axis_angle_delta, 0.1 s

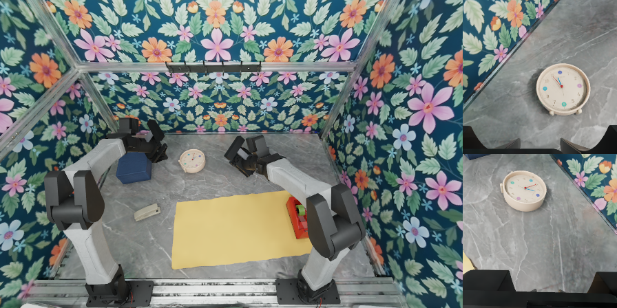R 428 -111 117, 54 48 -69, 81 -53 26, 29. L 509 247 117, 49 -55 -67, -82 -55 -16, 53. Camera -51 -58 806, 63 -1 -78, -1 -100 0

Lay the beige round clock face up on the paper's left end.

right position: 3.5 3.7 0.7; rotation: 0.11 -0.60 0.79 13.0; gripper: 2.9
left position: 0.6 -1.5 -3.1; rotation: -0.05 0.08 -1.00 10.4; gripper: 5.4
